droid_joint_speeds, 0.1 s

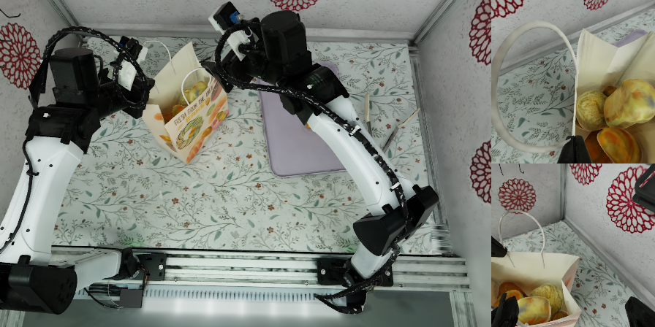R joints 33 111 114 -29 -18 -12, 441 53 347, 56 73 -39, 82 -57 9, 92. L joints -3 82 76 -35 21 18, 401 221 275, 69 -41 -60, -52 -85 -2, 2. Camera 35 1 874, 29 0 -96, 2 -100 1

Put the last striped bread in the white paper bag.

[-0.17, -0.09, 0.27, -0.78, 0.05, -0.34, 0.00, 0.00, 0.00, 0.00, 0.00, 0.00, 0.00, 1.00]
